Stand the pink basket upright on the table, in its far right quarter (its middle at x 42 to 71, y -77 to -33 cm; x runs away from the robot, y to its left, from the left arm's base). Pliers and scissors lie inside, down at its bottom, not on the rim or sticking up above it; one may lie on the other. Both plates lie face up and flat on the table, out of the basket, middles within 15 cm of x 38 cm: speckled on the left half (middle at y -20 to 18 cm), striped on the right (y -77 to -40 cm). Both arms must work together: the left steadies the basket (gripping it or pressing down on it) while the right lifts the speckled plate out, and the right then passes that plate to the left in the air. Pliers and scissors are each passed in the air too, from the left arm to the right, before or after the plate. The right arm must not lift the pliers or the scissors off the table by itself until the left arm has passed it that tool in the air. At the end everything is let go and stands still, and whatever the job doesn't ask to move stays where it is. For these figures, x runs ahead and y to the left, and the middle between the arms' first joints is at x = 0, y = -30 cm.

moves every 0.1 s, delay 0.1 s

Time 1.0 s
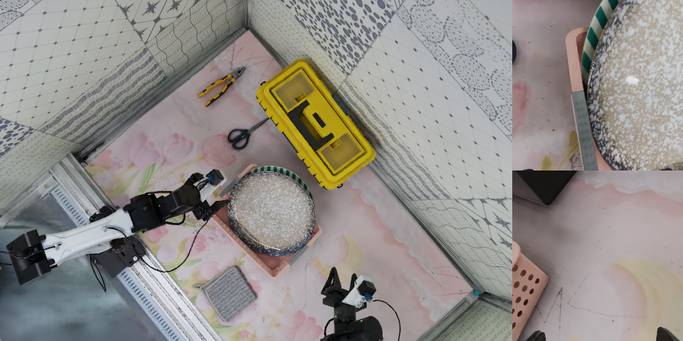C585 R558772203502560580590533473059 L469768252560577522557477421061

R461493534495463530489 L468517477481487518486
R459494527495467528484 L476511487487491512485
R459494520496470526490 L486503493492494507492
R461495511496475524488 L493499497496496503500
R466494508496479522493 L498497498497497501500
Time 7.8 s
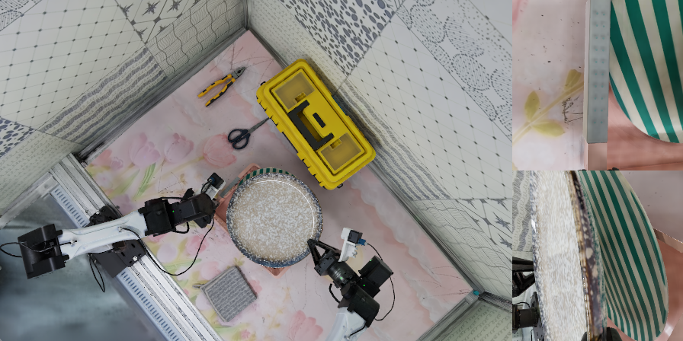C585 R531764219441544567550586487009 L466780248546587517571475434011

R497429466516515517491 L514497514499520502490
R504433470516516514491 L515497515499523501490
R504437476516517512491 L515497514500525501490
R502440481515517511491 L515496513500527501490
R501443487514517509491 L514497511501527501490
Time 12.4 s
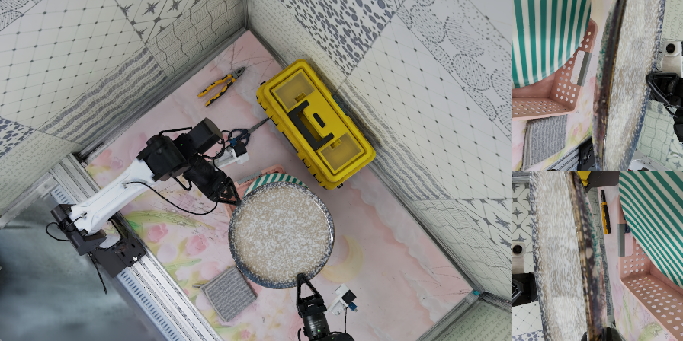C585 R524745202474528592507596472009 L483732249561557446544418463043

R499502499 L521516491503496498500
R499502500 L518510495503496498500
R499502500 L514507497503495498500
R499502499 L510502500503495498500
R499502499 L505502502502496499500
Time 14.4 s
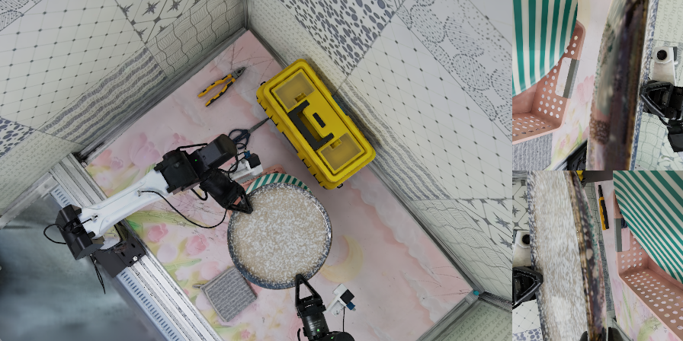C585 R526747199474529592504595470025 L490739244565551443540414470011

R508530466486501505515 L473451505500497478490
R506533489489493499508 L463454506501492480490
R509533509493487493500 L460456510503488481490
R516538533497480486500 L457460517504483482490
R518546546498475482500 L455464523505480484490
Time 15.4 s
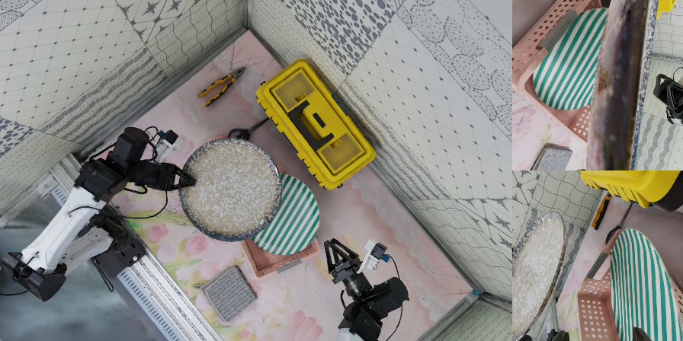C585 R545752227448526581557581510035 L450742263582557490557418497011

R485563515492481493500 L453481523508480491490
R483560503488486499500 L454482524510481492490
R482555496486490502500 L456483525511482493490
R482548488483495506500 L461482522512485493490
R484542485482497508500 L467481520513487493490
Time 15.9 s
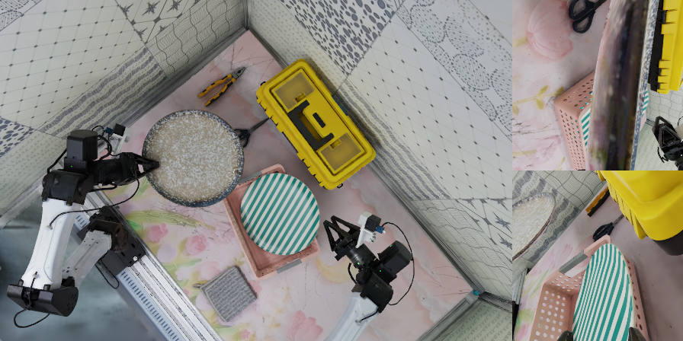C585 R545759237439528574567569529033 L426746274575563520559422521011

R485539485481499509500 L478485516514493493490
R487539486481499509500 L486488513514496493490
R487540487481500509500 L498497509514501492490
R487540487481500509500 L505503509515504491490
R488538487481500509500 L509504510517505490490
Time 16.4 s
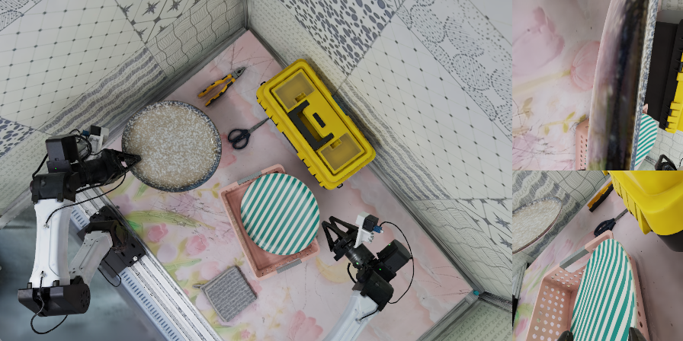C585 R544761236438529573566569530033 L416755276570566528559425532011

R489533487482501509500 L509501513518505490490
R491524488485501508500 L508495516519505491490
R492511489489501506500 L508490518520505491490
R494503492492501505500 L509489519519504491490
R495500493495500504500 L509492517518504490490
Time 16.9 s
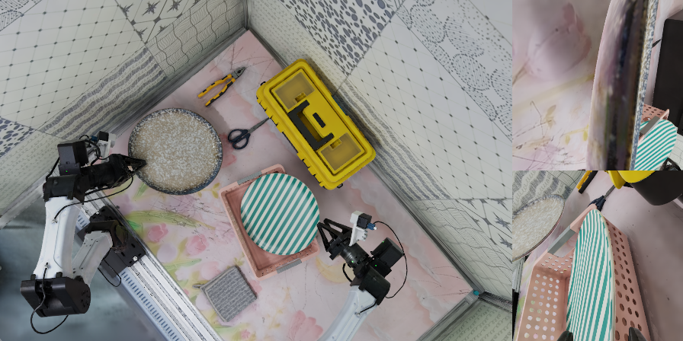C585 R542769234437534569563575520033 L416766275569567528559426531011

R496497495497500503500 L507496516515504491490
R498495497 L505499515514503492490
R499495499 L501505513512502494490
R500495500 L497509512512502496490
R500494501 L495512511511502497514
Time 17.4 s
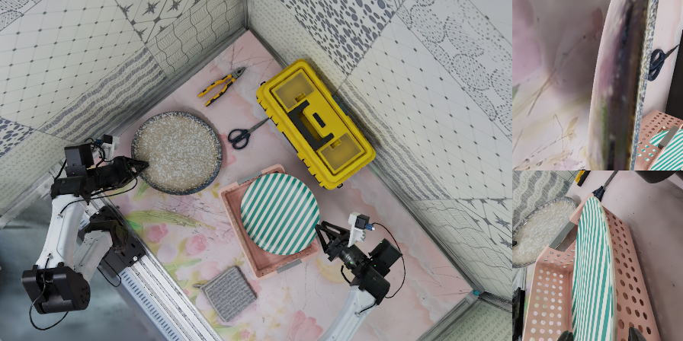C585 R541770233435535568560578517033 L414777275568568528560427533011

R500494501 L493516509510502498500
R501495501 L492522506507501500500
R500495501 L493523503506501500492
R500495501 L494523502506501500494
R500495501 L493525502505501501500
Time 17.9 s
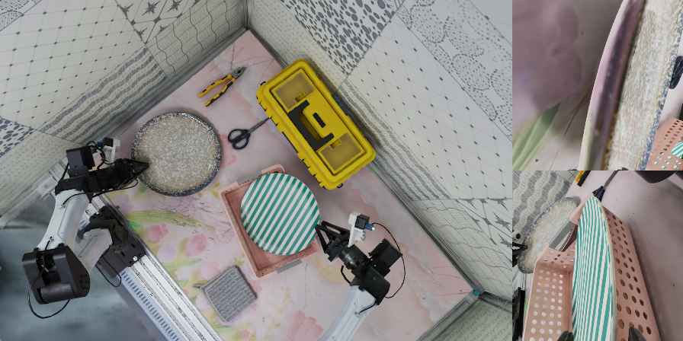C585 R541770233435535568560578517033 L411787274567568529560427532017

R500495501 L492521500504501501500
R500495501 L490515500504501501500
R500495500 L487505499506501500505
R500495500 L486500497505501499505
R500496500 L487491494504502498506
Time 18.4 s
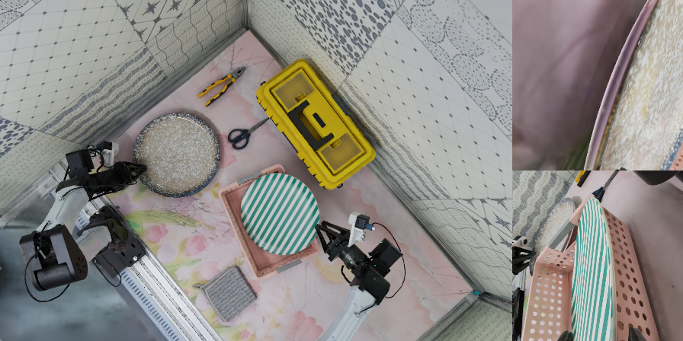C585 R542770233436535568561577518033 L406794274564570531562429533022

R500497500 L489484491503503497500
L490471491502503497500
L491463489501503498500
L497462488500503498500
L502465487498503497500
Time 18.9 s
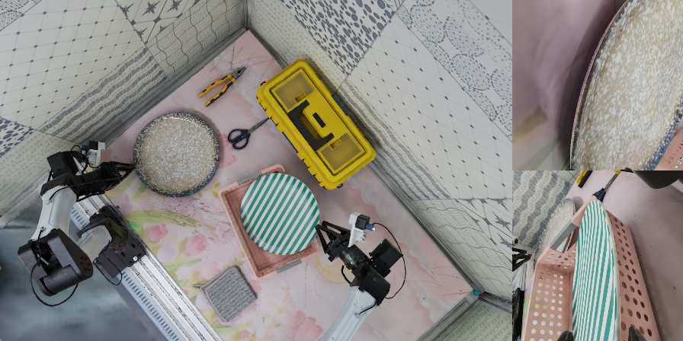C585 R542769233436535568561577518033 L399785274563569535563428528024

L506479486496502496500
L506489488495501495500
L505495490496500496500
L503496494498500497500
L502496496
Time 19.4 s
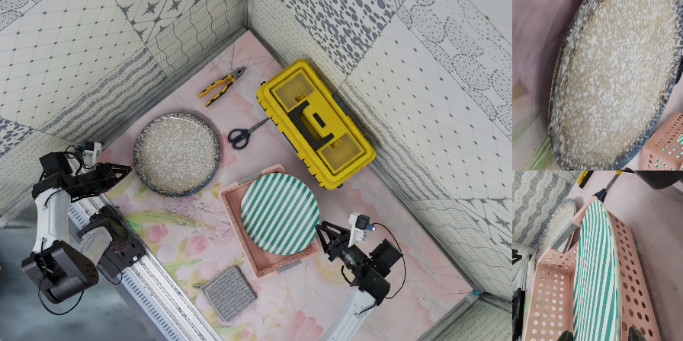C585 R541769233436535568561577518033 L400780271565569531563428529024

L502496497
L501496498
L501497499
L500498500
hold
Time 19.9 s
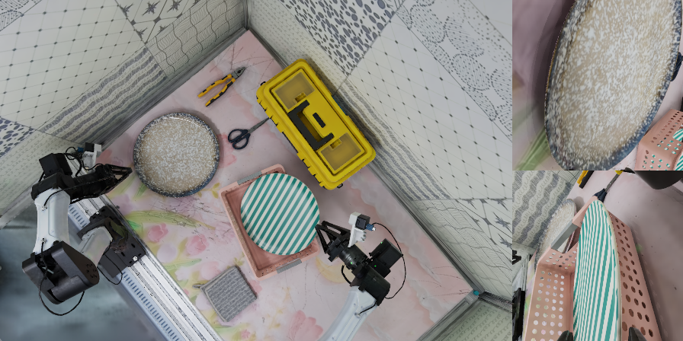C585 R541769233436535568561577518033 L401779270567568531561427529024

hold
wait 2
R499503505502502501500 L508500509502503503500
R497505511505503502500 L516501517504507505500
R492508518506504502500 L529501532508513509500
R489506526507503500500 L534503544511515513500
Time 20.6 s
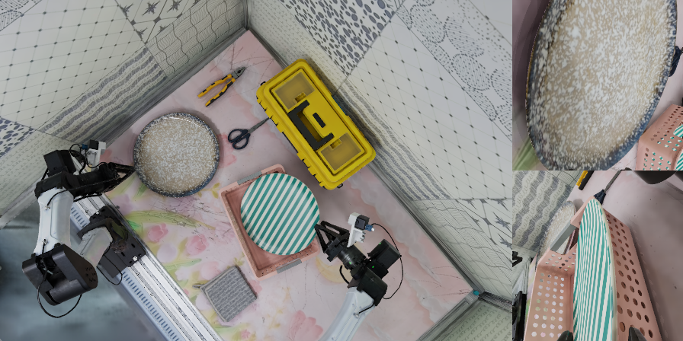C585 R540772234436532570559579517033 L406779273568568526565427520024

R488502528507502498500 L540505558515516517508
R490499527506501497500 L543506568518516519508
R494498521505502497500 L546506575520517521510
R497500516503502498500 L548506579523518522506
R501503510501502498500 L549506578524519522510
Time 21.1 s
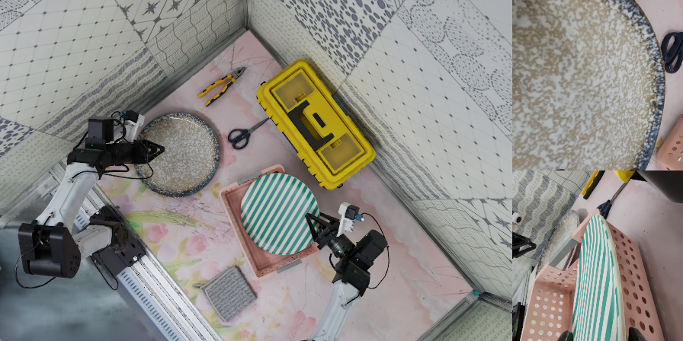C585 R535773242436528572558579521033 L428779293562577517579441483037

R503504508501502498500 L549507575524521522507
R504506506500502498492 L549508572524522522509
R505508506501502497492 L549509570524524523506
R505509505500502497478 L547511563522524523509
R505509505500501498482 L544513558520524524507
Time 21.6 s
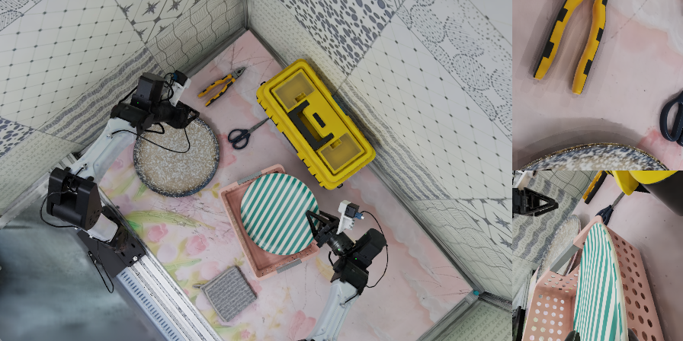C585 R535772243437528572558578521017 L452778322551583523577469444051

R503501504500501498483 L536515548516521522510
R502491504501500499493 L530516541514518521507
R502475502502502502500 L519517528510514518507
R501458499503503505500 L512517520507510515500
R502447492504510511500 L503517509504506512505
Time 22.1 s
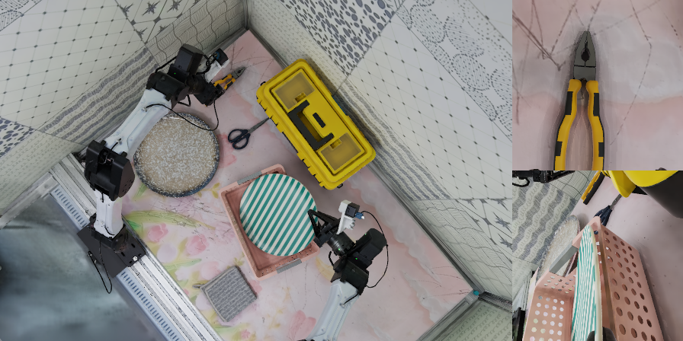C585 R535771243437528573557580518003 L467778339542586528563494423063

R505439485505516516497 L500517504502503509500
R507443477506520517497 L498516501501501507500
R513449475507522516497 L499514503501500505500
R516461468505522512497 L500513504501499504500
R517469463504522510497 L501513504501499503500
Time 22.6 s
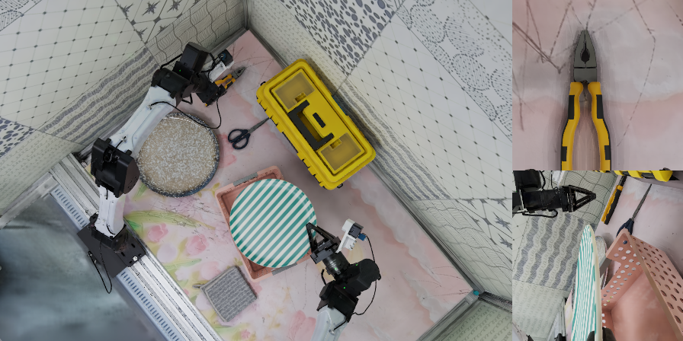C585 R533759230449518584541591505003 L467779339538588527561498421066

R518473455503522508497 L501512504501499503500
R520475449502523507497 L501508503
R522479445501524506497 L502502503
R524482443500525506497 L503497503
R525487443498525507497 L502497502
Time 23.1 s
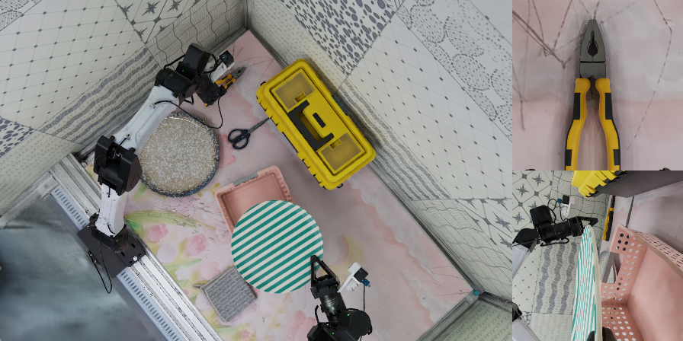C585 R536755207470517594526596491003 L466783340535590528562500421066

R525491443497525507497 L501498501
R526496442495525508497
R526501441493525509497
R525506440491525511497
R524510440490524512497
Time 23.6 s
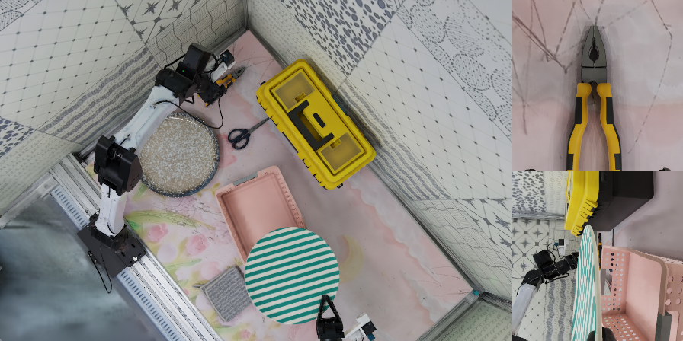C585 R544753182498522598512597478003 L467783340535589528562501421066

R522514439489524513497
R521517438488524513497
R519520437487525512497
R517521436486525512497
R514522436485525512497
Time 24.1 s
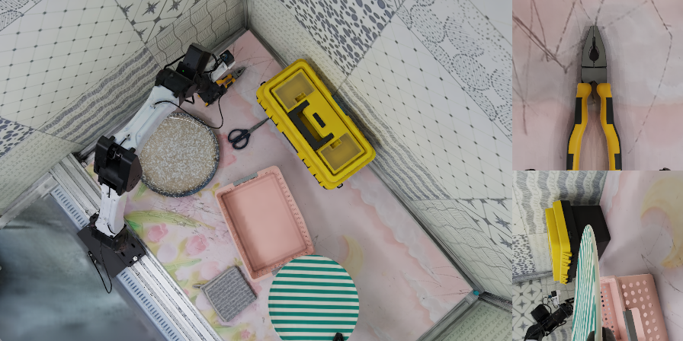C585 R552756156526536590488593466003 L467783340535589528562501421066

R513521436485526512497
R512518436484526510497
R512513437484526508497
R510508442485524505497
R508506447485522504497
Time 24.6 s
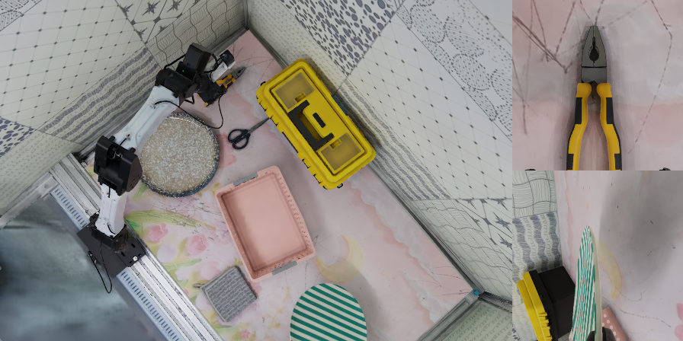C585 R555764131548556568460583460003 L467783340535589528562501421066

R506503457488517503497
R506501465489514502497
R507498477492509500497
R508495487495505498497
R509493492497502497497
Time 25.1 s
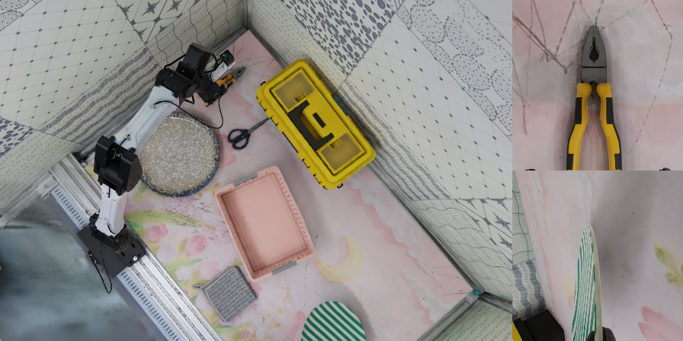C585 R554767120554566553448575459003 L467783340535589528562501421066

R510492494498501496497
R510492494498501496497
R510491494498501496497
R510492495498501496497
R508495496498501497497
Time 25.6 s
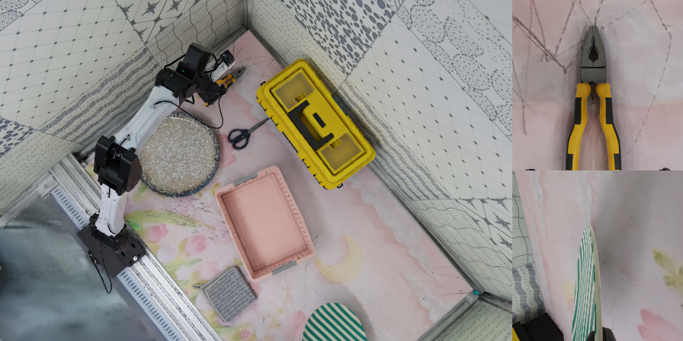C585 R555765119555565552449576459003 L467783340535589528562500421066

R505499498
R503500499
hold
hold
hold
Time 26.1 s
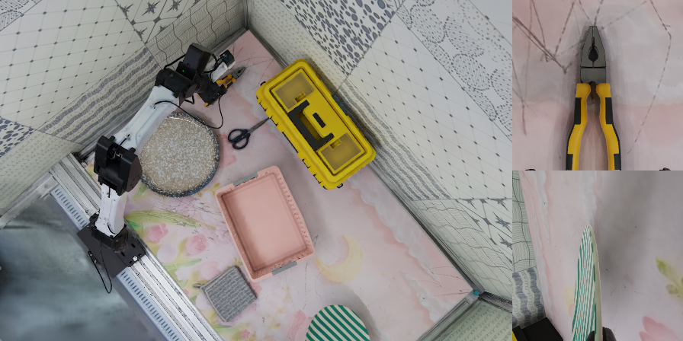C585 R557765118557565550450576458003 L467783340535589528562500421066

hold
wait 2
R498504499 L503505504
R498509498 L507511508
R496515498499500502497 L513520514
R494522497 L517529519
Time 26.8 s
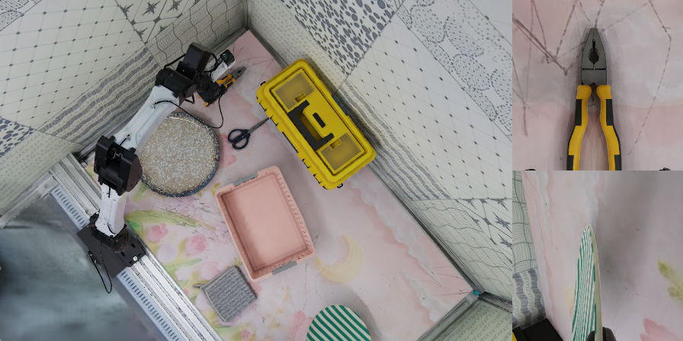C585 R557765118558564550451576458003 L468782342536588530562501421066

R491529496499500504497 L516534517
R490531495498501504497 L513533512
R490531495498501504497 L507522507
R489531495497500503497 L504513505
R487533493497500503509 L502508503
